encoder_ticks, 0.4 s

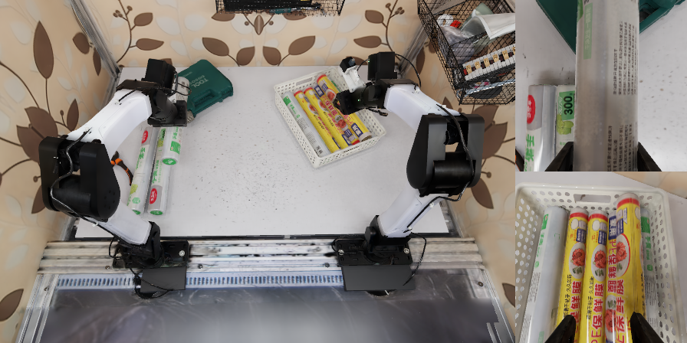R joints 0 96 68 -25 -14 -19, 438 -257 141, 58 26 -77, 42 -91 1, 49. L joints -13 88 68 -45 -5 -10, 365 251 152, 45 0 -89, 0 -100 0, 47. Camera -194 17 839, 48 -1 -88, -1 -100 0
2052,3143,2826,1766,1887,1827,49,1898,3045,2820,1538,1995,1934,47

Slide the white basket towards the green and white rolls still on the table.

2294,3101,2822,1554,2050,2035,49,1898,3045,2820,1538,1995,1934,35
